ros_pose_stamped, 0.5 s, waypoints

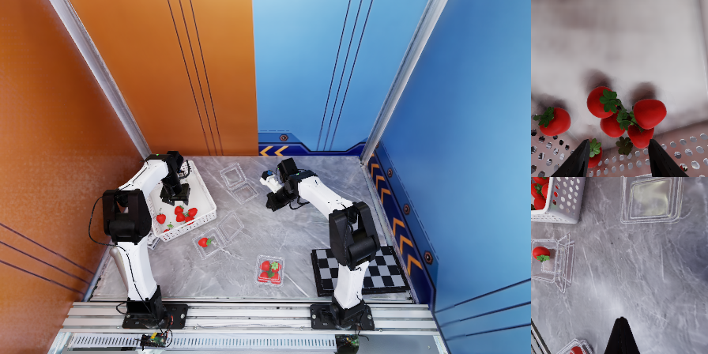R 365 -69 130, 12 54 -83, 62 -69 -36, 0. L 404 307 89, -3 4 -100, 7 -100 -4, 54. Camera -132 -66 892, 65 1 -76, 1 -100 -1
right_pose: {position: {x: 0.3647, y: -0.0688, z: 0.1295}, orientation: {x: -0.908, y: -0.303, z: -0.150, w: 0.247}}
right_gripper: {position: 0.0000}
left_pose: {position: {x: 0.4038, y: 0.3066, z: 0.0888}, orientation: {x: -0.999, y: -0.037, z: 0.014, w: 0.021}}
left_gripper: {position: 0.0538}

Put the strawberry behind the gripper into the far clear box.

right_pose: {position: {x: 0.3647, y: -0.0688, z: 0.1303}, orientation: {x: -0.909, y: -0.302, z: -0.148, w: 0.246}}
right_gripper: {position: 0.0006}
left_pose: {position: {x: 0.4129, y: 0.3239, z: 0.0910}, orientation: {x: -0.997, y: 0.060, z: 0.025, w: 0.045}}
left_gripper: {position: 0.0543}
